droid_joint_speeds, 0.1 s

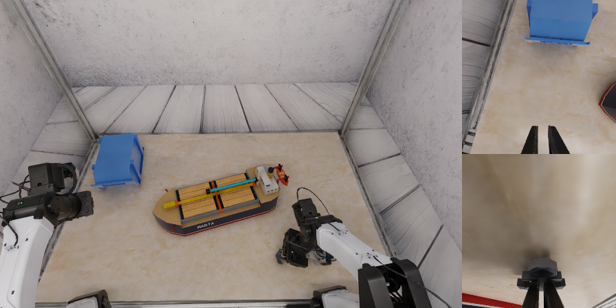R joints 10 70 30 -43 -17 113, 171 -222 21, 6 32 -95, -98 22 1, 7. L joints 14 61 60 -56 0 1, 261 373 202, 53 14 -84, 23 -97 -2, 9. Camera -136 -49 865, 66 -1 -75, -2 -100 -1

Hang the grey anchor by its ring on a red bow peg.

[-0.01, -0.03, 0.09, -0.12, 0.00, -0.01, 1.00, 0.00, 0.00, 0.00, 0.00, 0.00, 0.00, 0.91]
